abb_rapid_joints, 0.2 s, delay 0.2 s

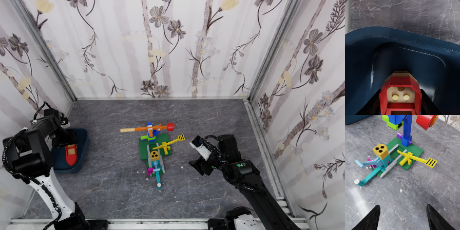R joints 15 53 38 -31 -28 -27, 242 -163 172, 47 60 -65, 79 -61 0, 63. L joints 24 116 82 -45 3 7, 389 473 44, 19 4 -98, 26 -97 1, 49. Camera -128 -65 903, 64 0 -77, 0 -100 0
T_ROB_R: MoveAbsJ [14.6,53.3,38.0,-31.1,-28.1,-27.0], vmax, fine, tool0;
T_ROB_R: g_MoveTo 62.5;
T_ROB_L: MoveAbsJ [23.9,116.0,82.1,-44.8,3.2,7.2], vmax, fine, tool0;
T_ROB_L: g_MoveTo 48.7;

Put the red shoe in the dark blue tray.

T_ROB_R: g_MoveTo 62.3;
T_ROB_L: MoveAbsJ [23.9,116.2,82.1,-44.6,3.0,7.2], vmax, fine, tool0;
T_ROB_L: g_MoveTo 11.8;
